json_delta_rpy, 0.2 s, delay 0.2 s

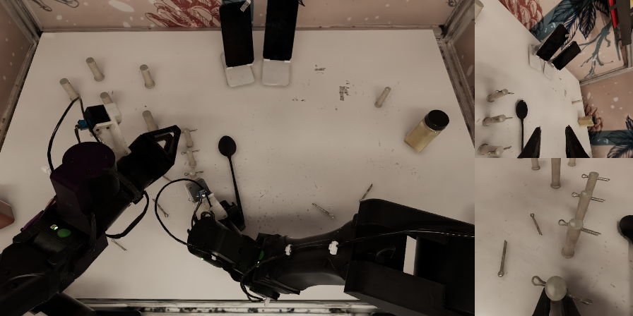R 231 110 28, 71 47 -53, 55 -84 -1, 13. L 305 151 190, 85 -43 -31, -1 -59 81, 24. Camera 9 30 700, 44 1 -90, 1 -100 -1

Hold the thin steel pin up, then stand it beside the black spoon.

{"right": {"position": {"x": 0.6, "y": 0.5, "z": 0.5}, "rotation": {"roll": 0.2, "pitch": -0.1, "yaw": -0.2}, "grip": 0.00}, "left": {"grip": 0.27}}
